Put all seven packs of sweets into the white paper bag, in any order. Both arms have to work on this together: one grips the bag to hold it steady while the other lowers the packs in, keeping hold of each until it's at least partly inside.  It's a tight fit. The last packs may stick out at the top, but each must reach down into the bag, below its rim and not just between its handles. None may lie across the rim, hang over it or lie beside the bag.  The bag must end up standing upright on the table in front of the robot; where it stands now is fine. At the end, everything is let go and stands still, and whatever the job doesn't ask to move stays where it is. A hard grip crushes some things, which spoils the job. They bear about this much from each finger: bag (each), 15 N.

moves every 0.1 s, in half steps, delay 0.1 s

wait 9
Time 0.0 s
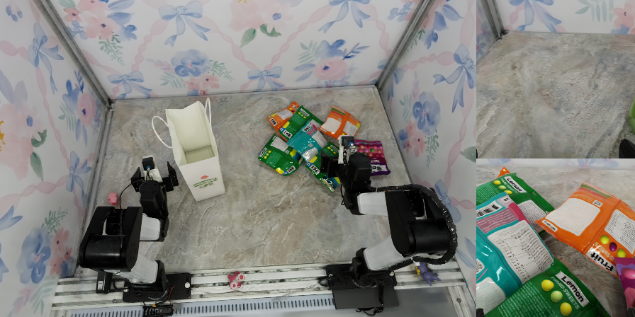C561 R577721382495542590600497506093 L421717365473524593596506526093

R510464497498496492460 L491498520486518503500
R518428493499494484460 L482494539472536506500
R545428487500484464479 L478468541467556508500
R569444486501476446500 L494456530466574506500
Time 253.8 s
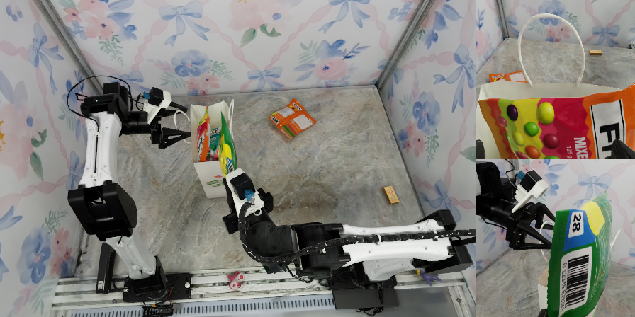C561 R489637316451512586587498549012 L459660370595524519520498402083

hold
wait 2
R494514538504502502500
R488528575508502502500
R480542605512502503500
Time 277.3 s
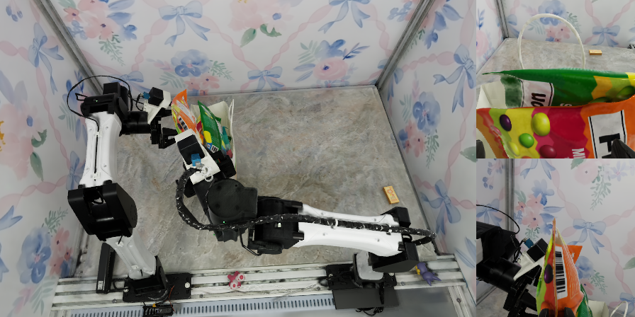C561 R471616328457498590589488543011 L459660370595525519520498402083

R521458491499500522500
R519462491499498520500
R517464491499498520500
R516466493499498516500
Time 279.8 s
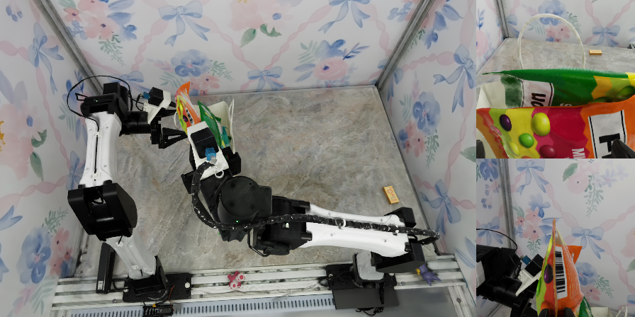C561 R475609328459493591591500541011 L459660370595524519520498402083

R462530604512530533500
R466544596512524531500
R479544583514520533500
R498540562514512531500
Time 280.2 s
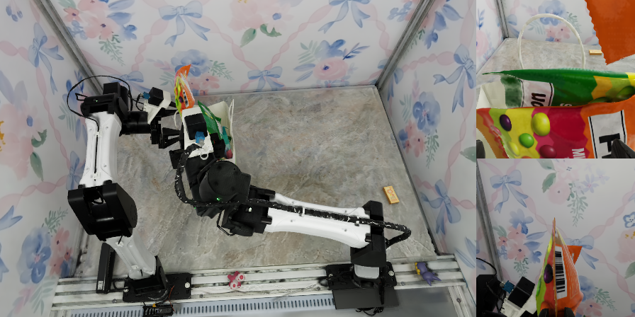C561 R469615343473483595595511529011 L459660370595525519520498402083

R505542546512506529500
R503550526511502519500
R495556514507498512500
R490552507506498506500
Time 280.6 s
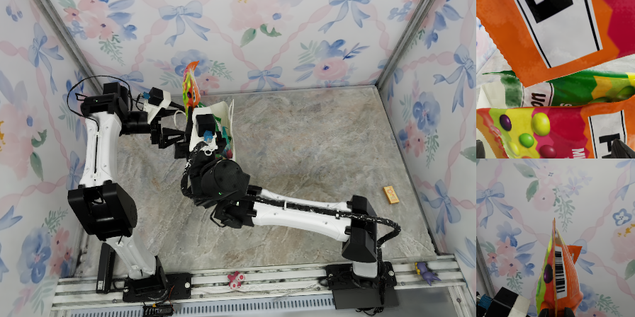C561 R471621350481477595594522524011 L459660370595524519520498402083

R488546505
R490532505
R488528507
R486526507502498494500
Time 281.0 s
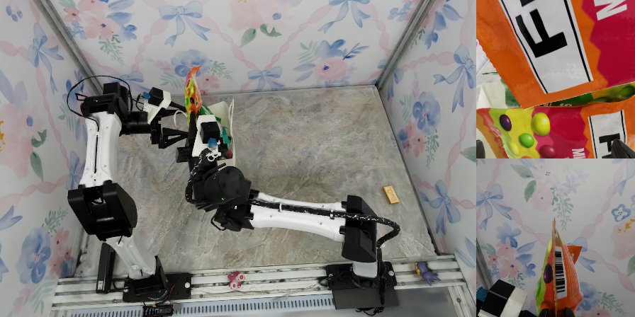C561 R472624350482475595593526525011 L459660370595524519520498402083

R486526507502498492500
R484528507502498492500
R484528507502498492500
R486526507502498492500
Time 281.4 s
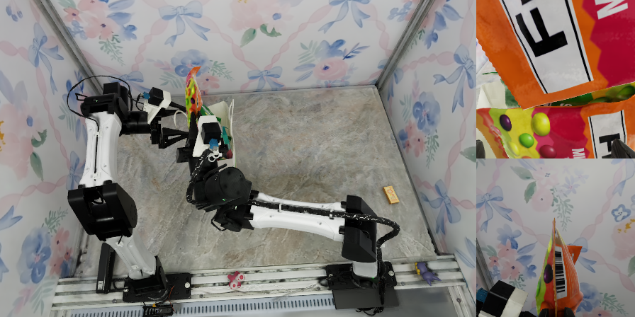C561 R471625350482474595593526525011 L459660370595525519520498402083

R488518507502498492500
R494508506
hold
R502496500
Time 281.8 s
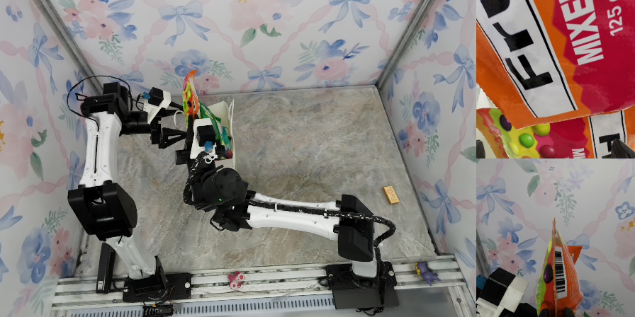C561 R469628351480474595594522526011 L459660370595525519520498402083

R502496498
R502496498
R504498498
R504498498
R502498498
R502496498
R502496498
R502496498
R502498498
R502496498
R502496498
R502496500
R502496500
R502498500
R516502503498498500500
R530506506498498498500
R542504506498498494500
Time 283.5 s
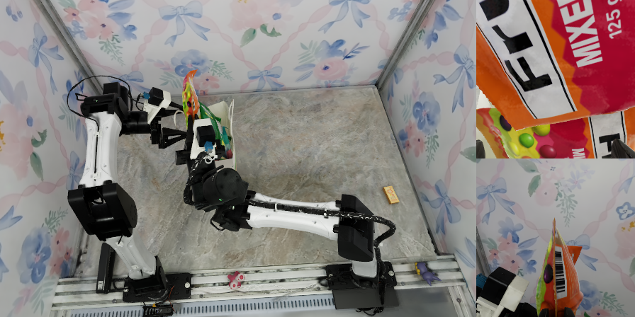C561 R470630351479475594594521526011 L459660370595525519520498402083

R552490509500498494500
R558474507502498496500
R560474507502500494500
R552482507502500492500
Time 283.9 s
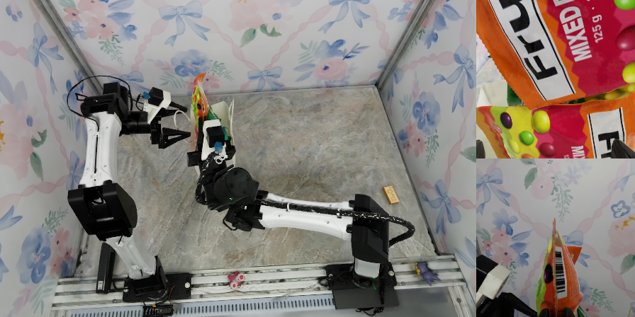C561 R476631352477476594595516527011 L459660370595524519520498402083

R542494506503500490500
R522512505503500490500
R508524504503500490500
R498528506503500490500
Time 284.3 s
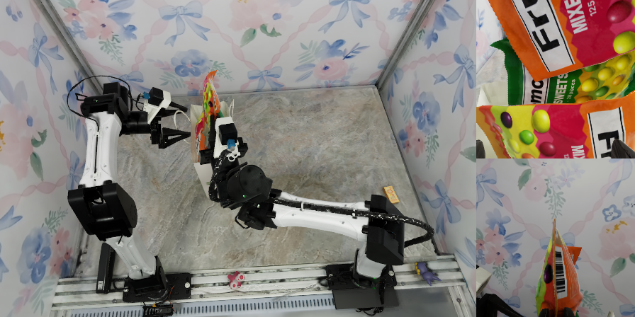C561 R481631352477477594596512526011 L459660370595525519520498402083

R498528506504500494500
R498522506504500496500
R496522508
R496518508
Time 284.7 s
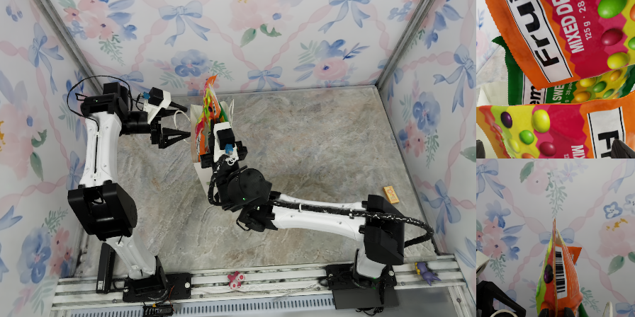C561 R481635352476477594596508526011 L459660370595524519520498402083

R494516508
R494518508
R494518508
R494518508
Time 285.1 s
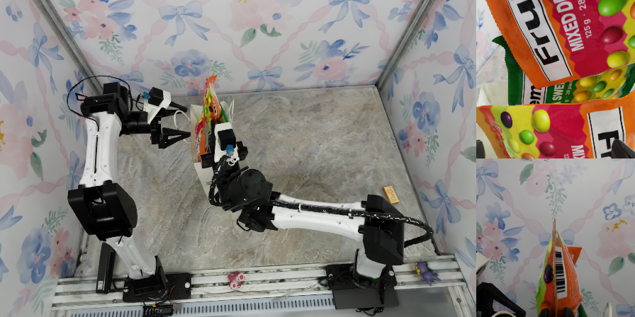C561 R481635352476476594596509526011 L459660370595524519520498402083

R494518508
R494516508
R496510506
R498502502
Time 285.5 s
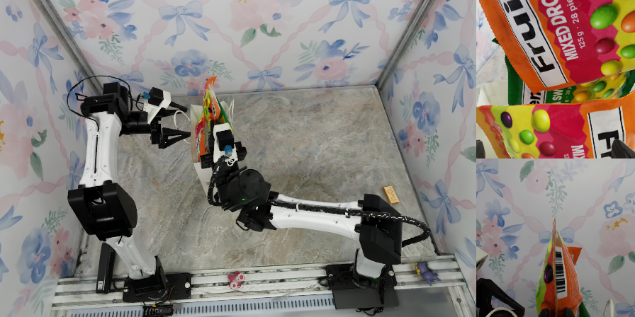C561 R480637353476476594596507526011 L459660370595524519520498402083

hold
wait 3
R496516504504502502500
R490534507506504504500
R483552511508506504500
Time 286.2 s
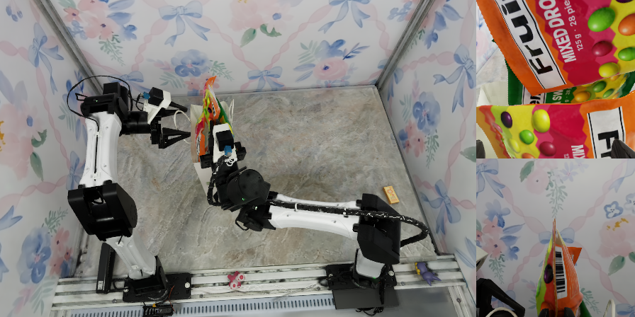C561 R480637353476475594596508526011 L459660370595524519520498402083

R481560513508506502500
R487552511510506507500
R496540508509506511500
R500532506509506513500
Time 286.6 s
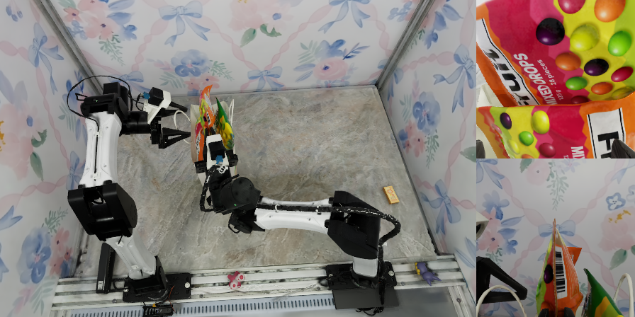C561 R476649356478472594597506524011 L459660370595524519520498402083

R500532504505504510500
R498536500500502508500
R496538498496500506500
R496544496488500501500
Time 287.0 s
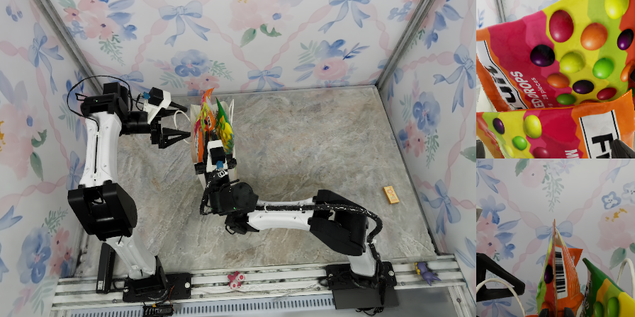C561 R476653356482468593597510523011 L459660370595525519520498402083

R494548494484500501500
R495552490476500499500
R497554488472502494500
R497556482466502492500
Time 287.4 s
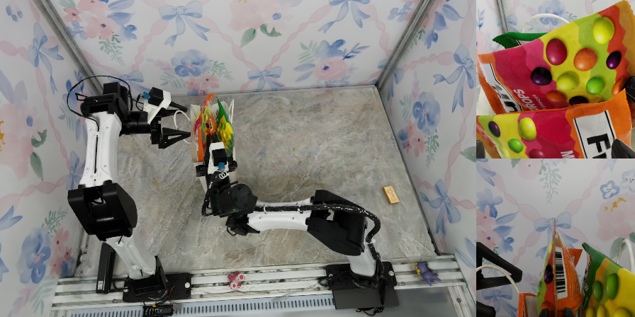C561 R476658357482472594597513522011 L459660370595525519520498402083

R501546478464502492500
R499542478469502488500
R499542478471502486500
R497540480479502487500
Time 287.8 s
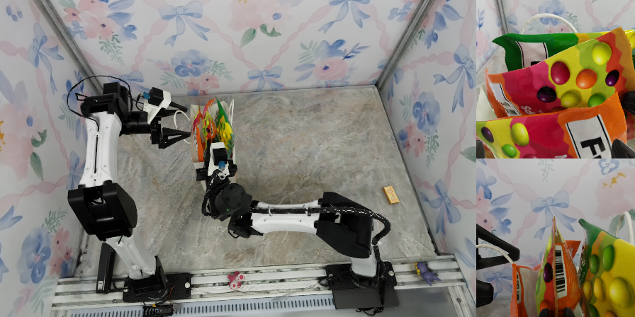C561 R476662356482484597596516521011 L459660370595525519520498402083

R497536482483502487500
R497532486487502487500
R499528486491502487500
R499524486491502487500
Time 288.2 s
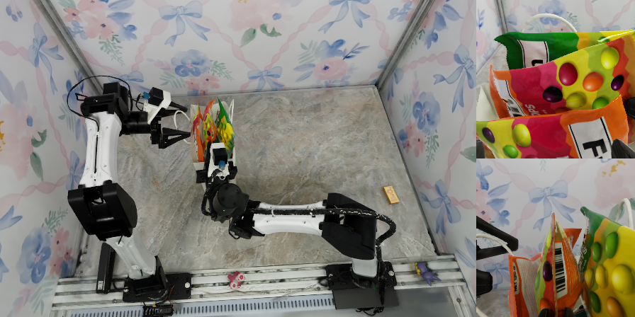C561 R476664355482488598597517520011 L459660370595525519520498402083

R499522486493502488500
R499518488493502488500
R499514490495500490500
R498510494496500492500
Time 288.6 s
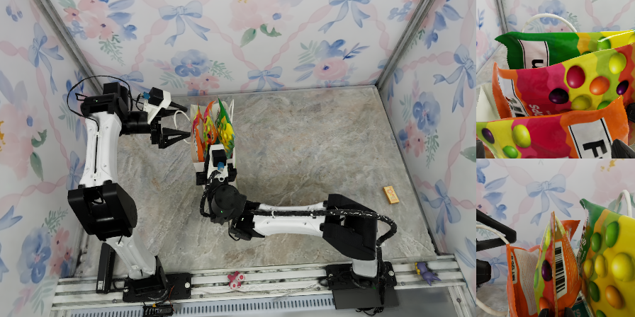C561 R476665354483491598597515518011 L459660370595525519520498402083

R498506498498498494500
R498504500
hold
hold
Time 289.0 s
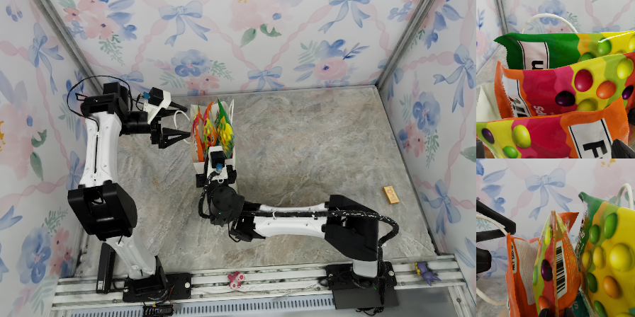C561 R476667353483494598598513518011 L459660370595525519520498402083

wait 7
R500496502
hold
hold
hold
hold
R500496500502500502519
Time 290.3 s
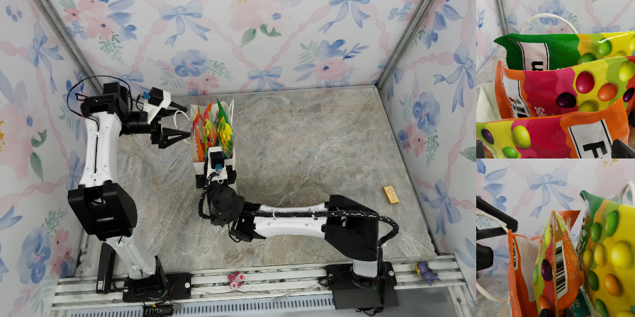C561 R475667353482494598597512519011 L459660370595525519520498402083

R500496500502500502519
R504496500502502502511
R508496500500506504500
R508496502500506504500
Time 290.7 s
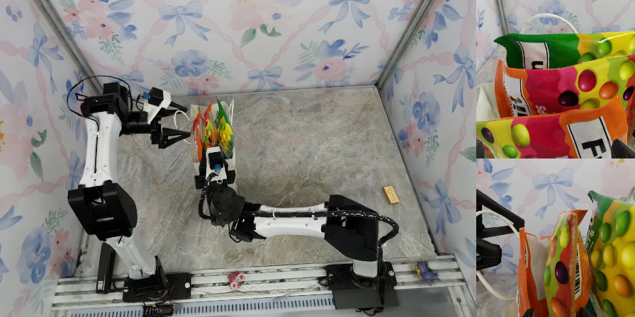C561 R474667353479493598597511522030 L459660370595525519520498402083

R508498502500506504500
R508496502500506504500
R506498500
R510498471
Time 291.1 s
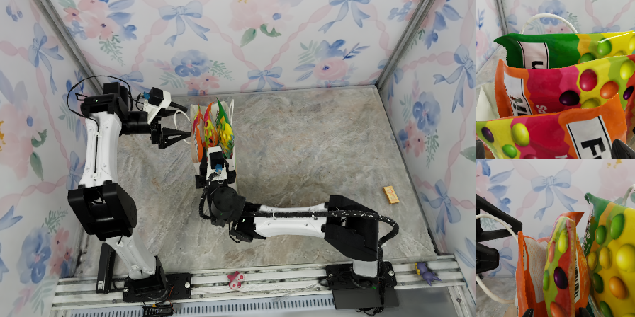C561 R475666353481492598597513520030 L459660370595525519520498402083

R514496439
R519472421494496496500
R525442417488492493500
R533396446481486489500
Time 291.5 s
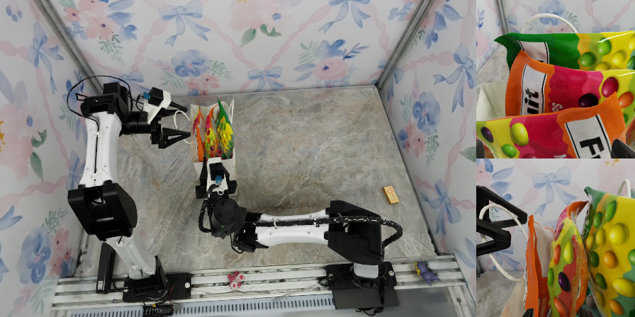C561 R476666344479494598597511521030 L459660370595525519520498402083

R536376468473482482500
R528380494465476474495
R524404505460468464495
R521466545457460449494
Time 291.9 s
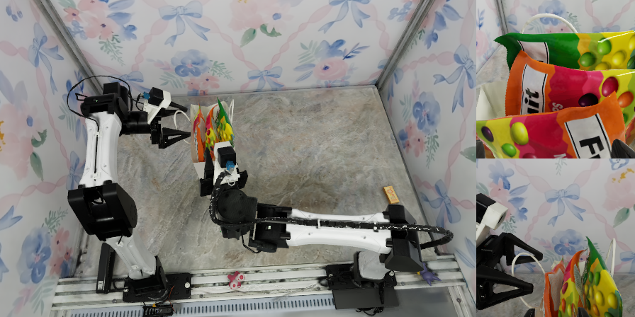C561 R480639338471502596594516528027 L459660370595525519520498402083

R524512577455454439494
R521548591457456441494
R501576582459456448494
R468600560460458456495
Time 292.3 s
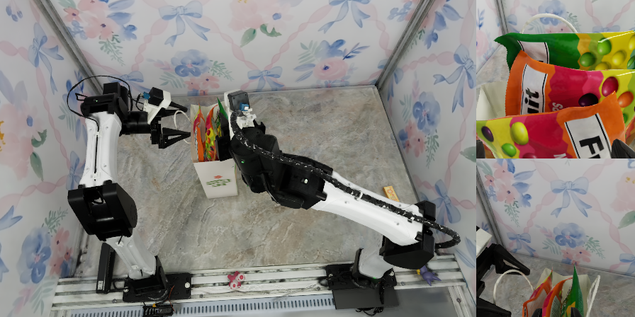C561 R488628353459521589591507540018 L459660370595525519520498402083

R455606552464464462500
R460590538472472472500
R470562528479480481500
R483534511487486489500
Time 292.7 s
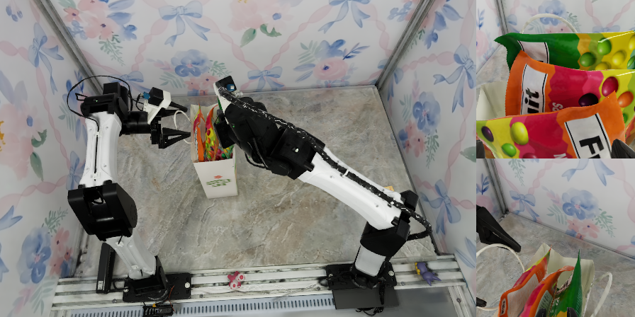C561 R484641364453541578586499552015 L459660370595525519520498402083

R490514503492490496500
R494508500494494498500
R496506502
R498504504
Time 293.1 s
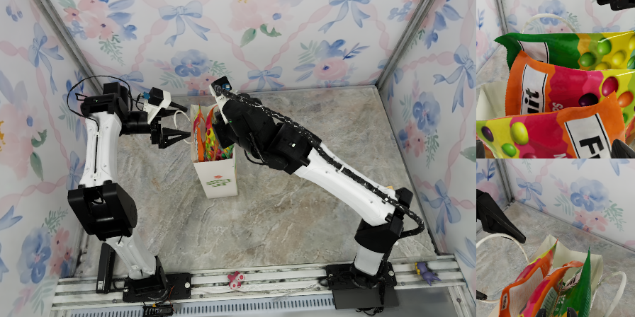C561 R482643364451545574583499556015 L459660370595525519520498402083

R498506506
R498508506
R498510506
R498508504
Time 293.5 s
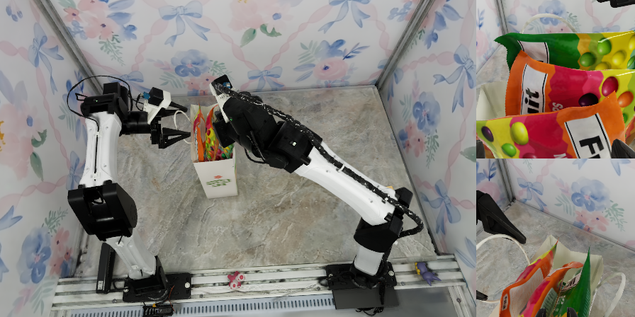C561 R482643364450546574583499556015 L459660370595525519520498402083

hold
hold
R500496500
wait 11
R500504500
R500510500
R500516500
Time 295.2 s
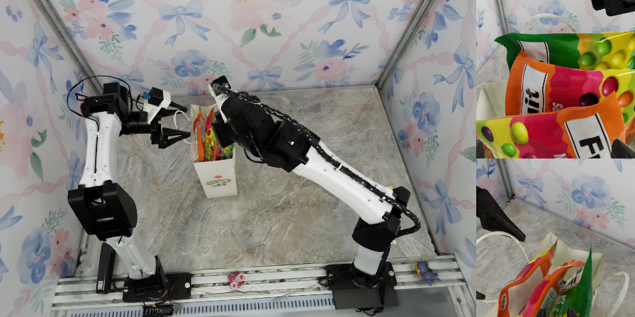C561 R482644365451547573583499556015 L459660370595525519520498402083

R502522498
R504518498
R508508496
R510500495
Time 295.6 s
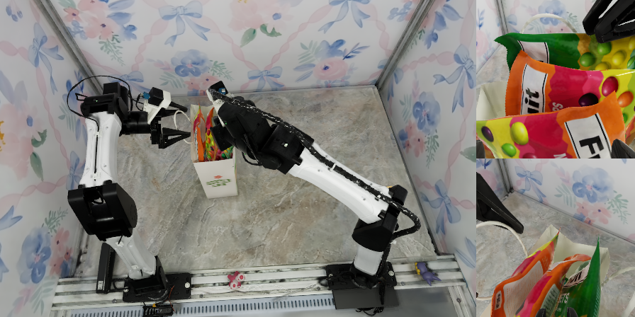C561 R480650365452549573583498556015 L459660370595525519520498402083

R512494493504500506500
R512494493504500506500
R510500495
R510508495
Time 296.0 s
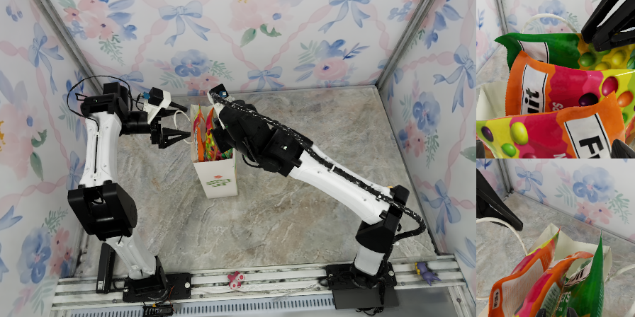C561 R481651365451547573583499556015 L459660370595525519520498402083

R510510495
R510514495
R510520495
R510526493
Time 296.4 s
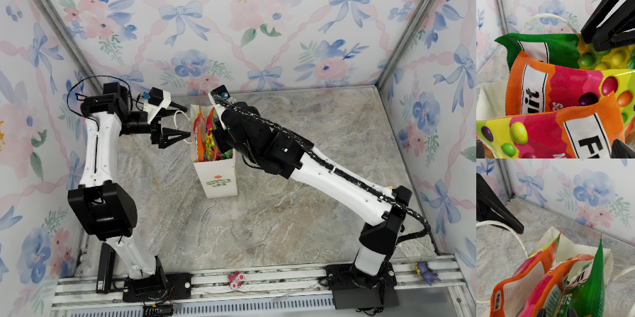C561 R480651365450545574583500556015 L459660370595525519520498402083

R512528493
R512534493496500494500
R512540493496500492500
R512546493494500492500
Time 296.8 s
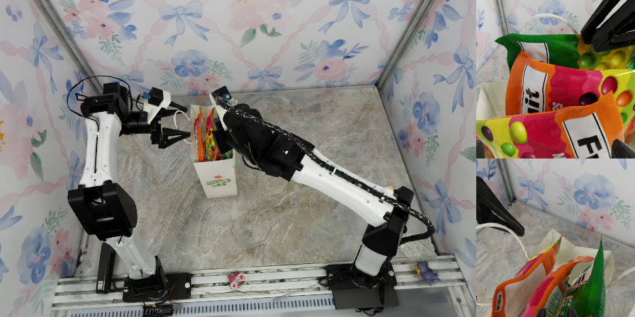C561 R480651365449543575583501556015 L459660370595524519520498402083

R512546493495500490500
R512552493493500488500
R512558493493500488500
R512562493491500485500
